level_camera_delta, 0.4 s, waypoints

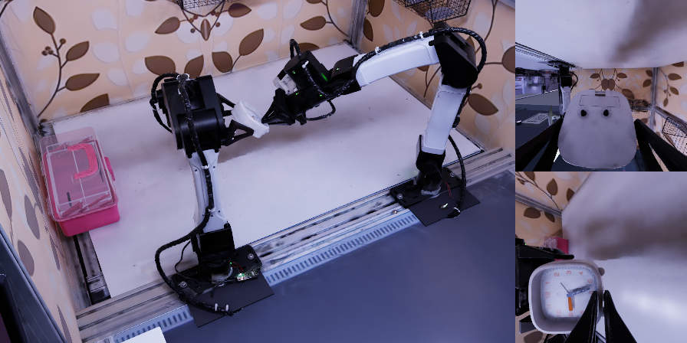R 27 799 1029, -72 67 19, 69 67 27, 6. L -39 785 1009, 88 34 34, -35 -1 93, 92. Camera 950, 0 69 72, 100 0 0

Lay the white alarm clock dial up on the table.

R500500499500499500494 L444479479501500502501
